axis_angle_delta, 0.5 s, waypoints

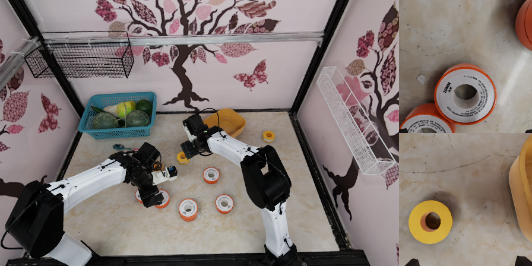R 437 -39 104, 48 22 -85, 47 -88 4, 77. L 245 113 87, 8 -21 -98, -92 -38 1, 87. Camera -131 -61 875, 64 0 -76, -2 -100 -2

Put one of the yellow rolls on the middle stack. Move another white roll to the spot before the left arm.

right position: -0.4 4.0 -1.8; rotation: -0.30 0.76 0.58 11.4; gripper: 7.7
left position: 1.7 5.3 -0.1; rotation: -0.18 -0.03 -0.98 8.3; gripper: 8.8
